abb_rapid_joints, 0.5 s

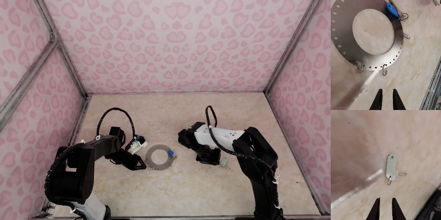R joints 41 119 82 -78 23 68, 257 -166 47, -3 -55 -83, -36 -77 52, 18. L joints -5 95 47 -41 42 30, 243 169 46, -6 -67 -74, -55 -60 58, 16. Camera -123 56 879, 64 1 -77, -1 -100 -1
T_ROB_R: MoveAbsJ [41.4,119.0,81.9,-77.6,23.3,68.4], vmax, fine, tool0;
T_ROB_R: g_MoveTo 17.9;
T_ROB_L: MoveAbsJ [-5.0,95.0,46.6,-41.0,42.2,29.6], vmax, fine, tool0;
T_ROB_L: g_MoveTo 15.9;

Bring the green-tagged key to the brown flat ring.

T_ROB_R: MoveAbsJ [40.4,121.8,83.4,-81.2,24.7,73.1], vmax, fine, tool0;
T_ROB_R: g_MoveTo 19.4;
T_ROB_L: MoveAbsJ [-6.2,96.0,45.6,-38.6,42.6,27.4], vmax, fine, tool0;
T_ROB_L: g_MoveTo 16.4;
